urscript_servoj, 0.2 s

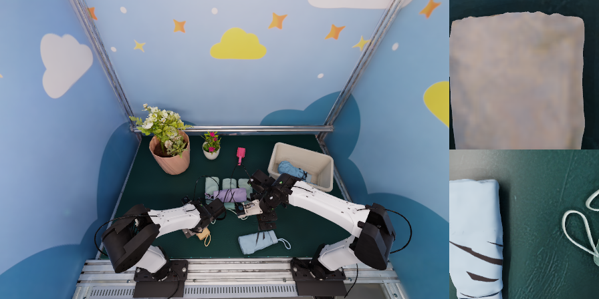R joints 48 85 68 -64 -10 -51, 168 -74 135, -4 22 -97, 99 17 0, 92. L joints -50 84 38 -42 -23 -87, 186 188 25, 32 24 -92, 60 -80 0, 88. Camera -131 66 898, 65 -1 -76, -1 -100 1
servoj([0.8379, 1.4846, 1.1820, -1.1175, -0.1822, -0.8985]) # right
rq_move(2) # right
servoj([-0.8700, 1.4682, 0.6586, -0.7305, -0.3983, -1.5126]) # left
rq_move(14) # left

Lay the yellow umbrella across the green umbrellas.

servoj([0.8979, 1.2803, 1.0068, -1.1345, -0.1954, -0.9183]) # right
rq_move(0) # right
servoj([-0.8651, 1.4747, 0.6608, -0.7263, -0.4042, -1.5061]) # left
rq_move(13) # left
